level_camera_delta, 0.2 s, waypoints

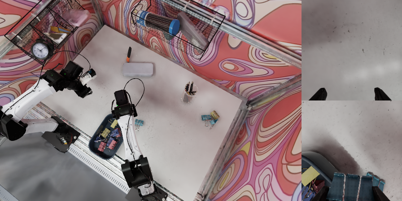R -134 927 220, -10 98 20, 95 4 31, 50. L -360 901 356, 21 96 18, 68 -1 -73, 56. Camera 1037, 0 95 30, 100 0 0

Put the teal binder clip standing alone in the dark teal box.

R410460440491442509498 L500500500501500500501
